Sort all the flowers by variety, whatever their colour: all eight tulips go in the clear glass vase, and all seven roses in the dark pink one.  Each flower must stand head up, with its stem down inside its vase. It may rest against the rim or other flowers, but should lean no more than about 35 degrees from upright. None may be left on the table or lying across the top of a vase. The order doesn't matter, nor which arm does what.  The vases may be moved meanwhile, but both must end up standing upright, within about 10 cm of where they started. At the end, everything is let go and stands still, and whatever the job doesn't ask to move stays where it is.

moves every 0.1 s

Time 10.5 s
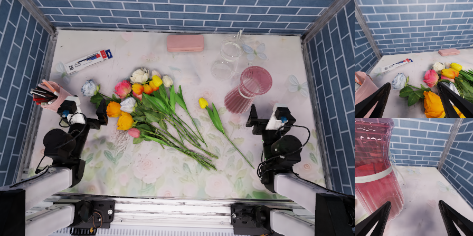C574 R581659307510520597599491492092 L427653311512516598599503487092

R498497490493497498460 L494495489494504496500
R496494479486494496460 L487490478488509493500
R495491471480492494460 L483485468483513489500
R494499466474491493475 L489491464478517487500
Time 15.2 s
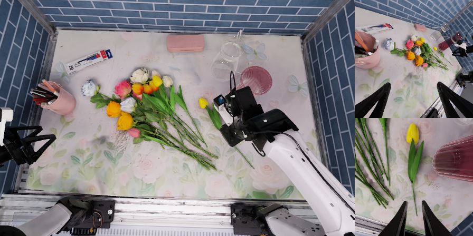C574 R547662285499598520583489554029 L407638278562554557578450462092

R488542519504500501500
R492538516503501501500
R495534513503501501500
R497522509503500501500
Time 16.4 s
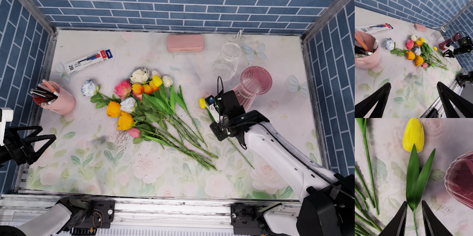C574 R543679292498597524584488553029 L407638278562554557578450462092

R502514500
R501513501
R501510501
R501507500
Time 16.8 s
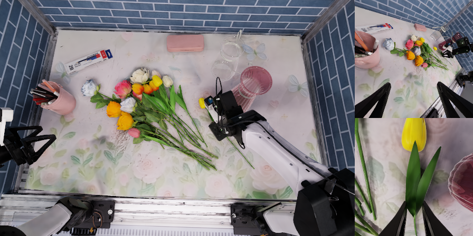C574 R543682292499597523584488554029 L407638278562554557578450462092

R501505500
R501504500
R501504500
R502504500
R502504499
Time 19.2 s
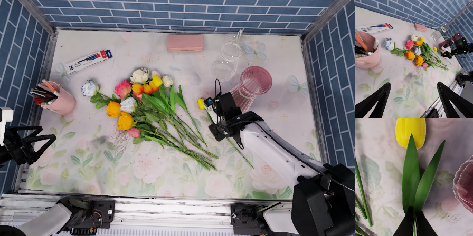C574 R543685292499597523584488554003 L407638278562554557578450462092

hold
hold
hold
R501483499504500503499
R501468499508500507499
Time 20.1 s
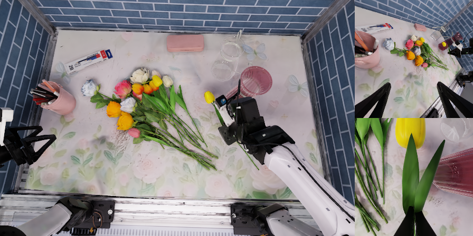C574 R545667291489591540586488550002 L407638278562554556578450462092

R502436493519499517499
R501435494520500516499
R498435505519505512499
R495437513519510508499
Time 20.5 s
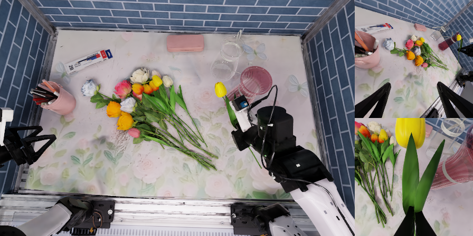C574 R547646289478577560588489545002 L407638278562554556578450462092

R494438522518515505499
R494431528520518504499
R497427531522521503499
R500428531522523503499
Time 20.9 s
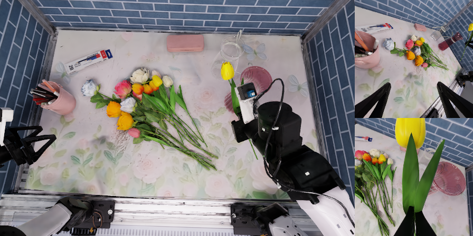C574 R545629296487565575593483531002 L407638278562554556578450462092

R501430531522524503499
R502429532522524503499
R503427534524524504499
R503426535524524504499
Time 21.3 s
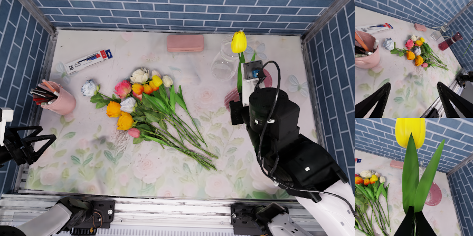C574 R544612305503551586597477510002 L407638278562554556578450462092

R503427536525524504499
R502426538526524504499
R503426541526524505499
R503427544527523505499
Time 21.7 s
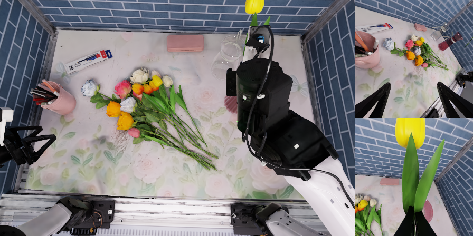C574 R544595317522534592596476486002 L407638278562554556578450462092

R503429548527523505499
R503433551526522505499
R504441549523519504499
R505449543521517503499
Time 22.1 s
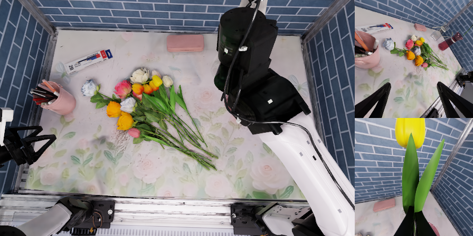C574 R541580335538516591592481465002 L407638278562554556578450462092

R508455538519515503499
R509464525515512503499
R507469526514511503499
R507473530514511503499
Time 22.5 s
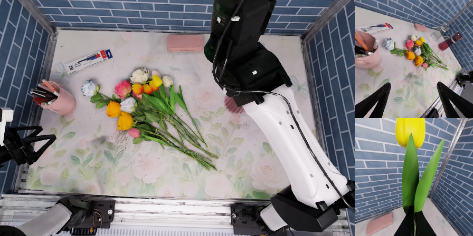C574 R542573345547505588587485454002 L407638278562554556578450462092

R506473538515511503499
R508490538512510502499
R508502532510508501499
R508507524508506501499
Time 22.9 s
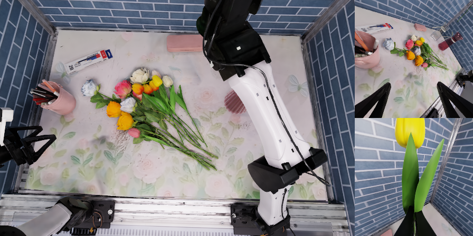C574 R543574357555498584583488445002 L407638278562554556578450462092

R507498514508504502499
R506494509508503504499
R506492506509502504499
R507494507509502504499
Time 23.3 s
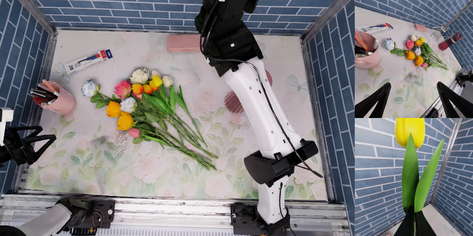C574 R544576361557496582582490443002 L407638278562554556578450462092

R506499508507502503499
R505504509505502503499
R503507509504501502499
R502508510504501502499
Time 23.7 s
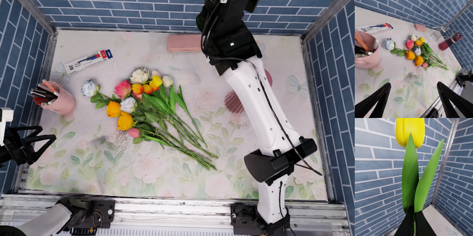C574 R545576362558495582581492442002 L407638278562554556578450462092

R503508510504501502499
R503505509504501502499
R502503507504501502499
R502502505504500502499
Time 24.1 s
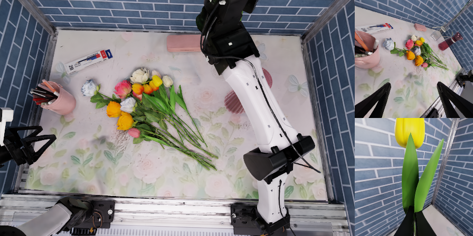C574 R546579364558495581581492441002 L407638278562554556578450462092

R501500504503500502499
R501499503503500502499
R502496502504500502499
R502496502504500502499
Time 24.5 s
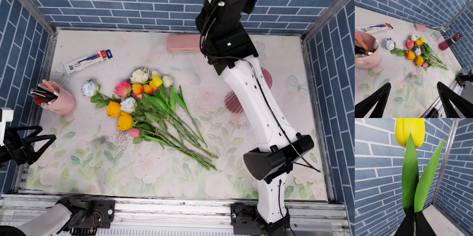C574 R546579364558494581581493441002 L407638278562554556578450462092

R502496502503500501499
R501499502
hold
hold
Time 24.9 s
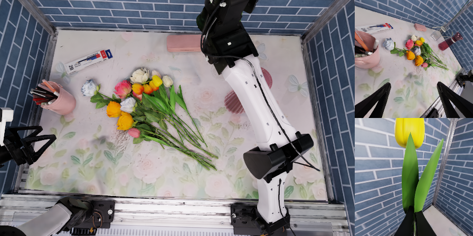C574 R547579365559493580580495441002 L407638278562554556578450462092

R499498499
R499498499
R499498499
hold
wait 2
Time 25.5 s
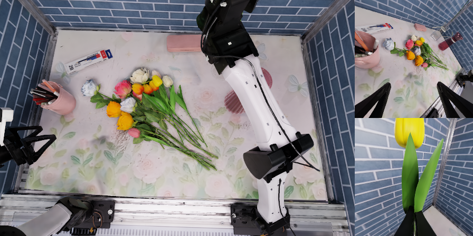C574 R547578365559493580580495441002 L407638278562554556578450462092

hold
hold
R499513500
R500525500
R500539498
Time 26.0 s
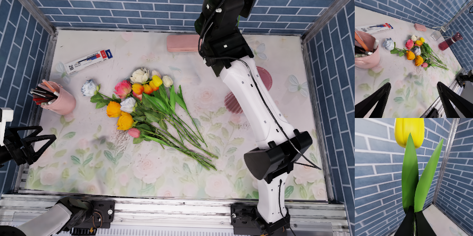C574 R546588366559495581580491441002 L407638278562554556578450462092

R503535493
R505506488506500504499
R507493485510500506499
R508492484512500507499
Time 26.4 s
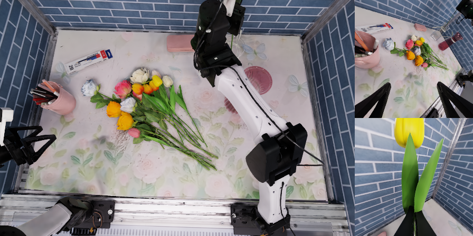C574 R545603367559497581580486442002 L407638278562554556578450462092

R508492484510500506499
R506504487508500505499
R506511487507500504499
R506506488507500504499
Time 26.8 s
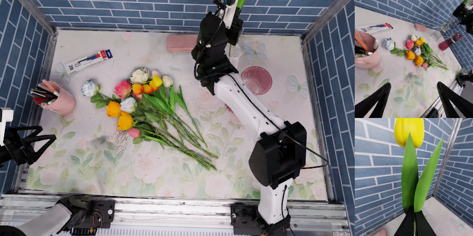C574 R546611365559496581580488441002 L407638278562554556578450462092

R506508487507500504499
R506509487508500505499
R506506488507500504499
R506511488506499504499
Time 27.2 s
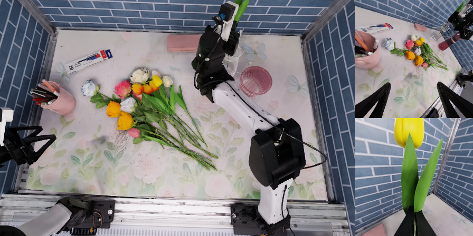C574 R547620363559496581580489441002 L407638278562554556578450462092

R506514488507499504499
R505512490505500504499
R504510491505500503499
R503509493505500504499
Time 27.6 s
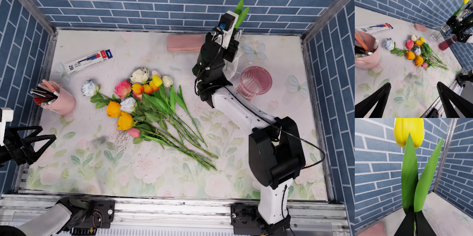C574 R548624361559494581580492441002 L407638278562554556578450462092

R503514493504500503499
R503516494
R502512496501500502527
R502511497500500501527
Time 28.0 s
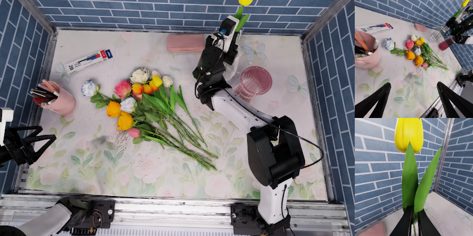C574 R548626360559492581580494441018 L407638278562554556578450462092

R501510497500500501519
R502510497
R501511497
R501512497
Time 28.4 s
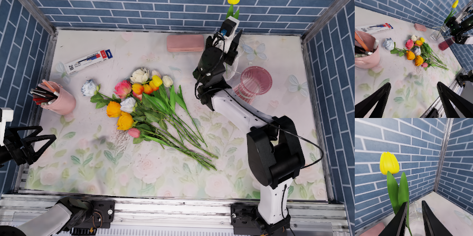C574 R549627359559492580580495441028 L407638278562554556578450462092

R493508486
R485502474
R478495465
R479483470
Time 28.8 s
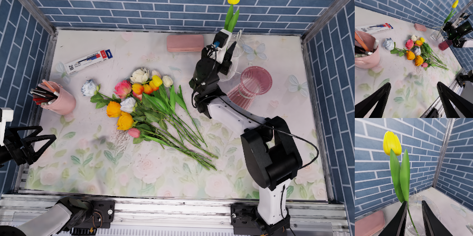C574 R544635354558495581581490442028 L407638278562554556578450462092

R481473467500497503500
R486471464496496503500
R489473463494496503500
R487477465489493503500
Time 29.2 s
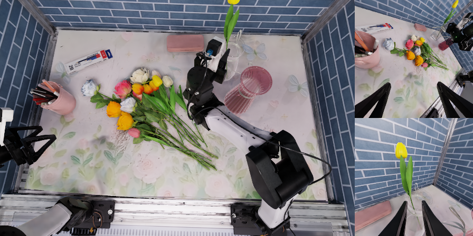C574 R538630344554500584584489447028 L407638278562554556578450462092

R485488466484490502500
R488498468479488500500
R489502470477486500500
R490505471475485500500
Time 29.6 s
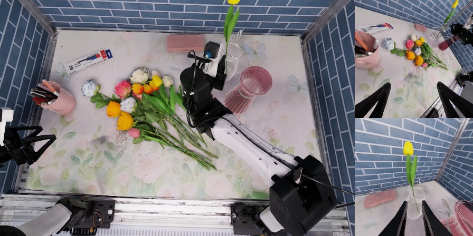C574 R534629336544516588589482459028 L407638278562554556578450462092

R489507471474485499500
R488505471474484500500
R487499472476484501500
R488495471477484502500
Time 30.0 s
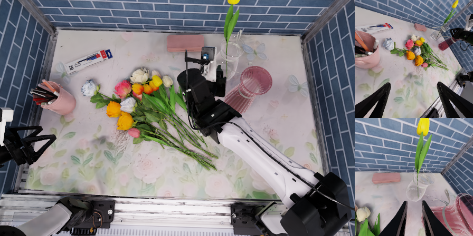C574 R530634329532539587594473478028 L407638278562554556578450462092

R489492471477484502500
R489491470477484502500
R489491470477484502500
R490492469477484502500
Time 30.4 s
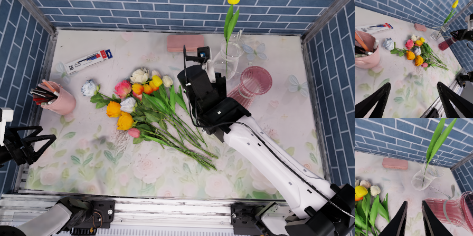C574 R526636323519558579596472498028 L407638278562554556578450462092

R491493469476484502500
R493492469476484502500
R493493469476483501500
R495497470476483500500
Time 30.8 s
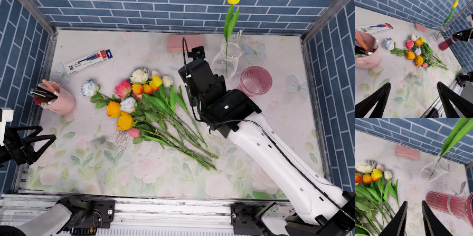C574 R522635317507573568596477515028 L407638278562554556578450462092

R496503470475483499500
R496507470474482498500
R496508470473482498500
R498504475480486498500
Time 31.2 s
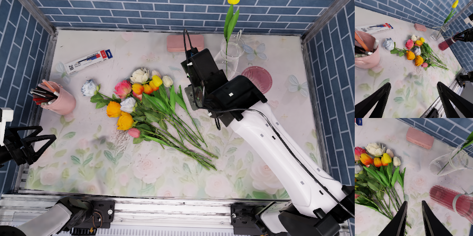C574 R519636311496587549592484536028 L407638278562554556578450462092

R499502476481487498500
R500501475483488498500
R499499478483489499500
R502498482487491499500
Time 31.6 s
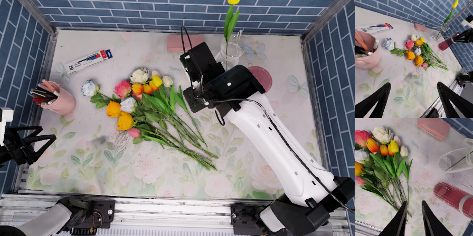C574 R517638306492593535588490546028 L407638278562554556578450462092

R502498483488492499500
R503498482488492499500
R501497482488491499500
R501497482487491499500
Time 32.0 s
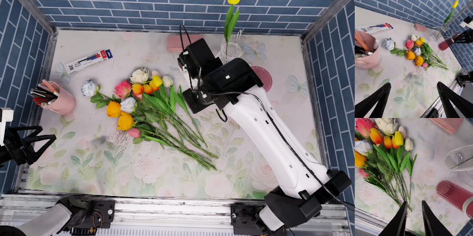C574 R516638304491596526585494552028 L407638278562554556578450462092

R502497484489492499500
R504496486492494500500
R506496488494496500500
R506495490496497500500
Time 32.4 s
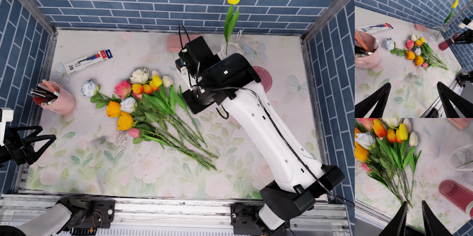C574 R516639302490598519583498556028 L407638278562554556578450462092

R505494492497498500500
R504494493498498500500
R504494494
R502494496
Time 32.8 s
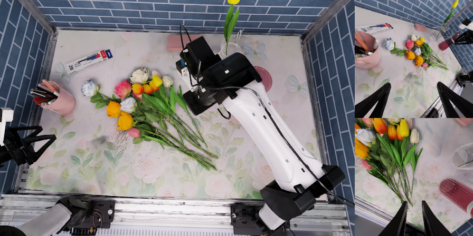C574 R517639301490598517582499557028 L407638278562554556578450462092

R501494498
R501494499
R500494500
R500495500
R500495500
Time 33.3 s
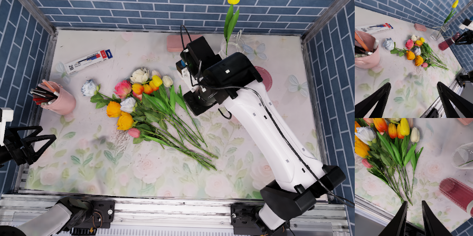C574 R517639300490598516582499557028 L407638278562554556578450462092

R500495500
R500496500
R500498500
hold
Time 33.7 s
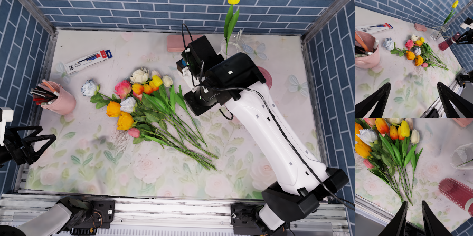C574 R517637300489598517582499557028 L407638278562554556578450462092

hold
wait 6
R495514506499501499494
R490527512499501499494
R487534515
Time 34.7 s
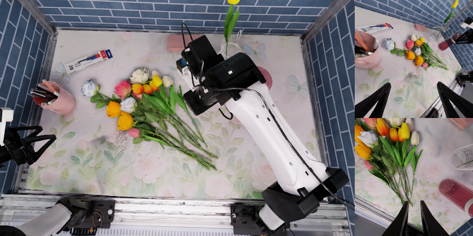C574 R516638301488598519582499557023 L407638278562554556578450462092

R484546519
R482554521498502498500
R483552521
R483551521
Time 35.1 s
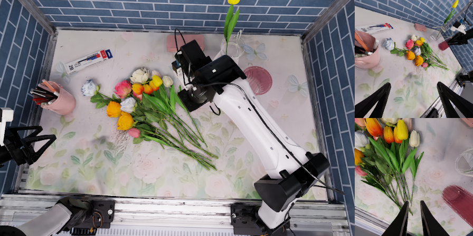C574 R513649306489598517583499556023 L407638278562554556578450462092

R482550522
R482548520499502499500
R482553518
R482554518
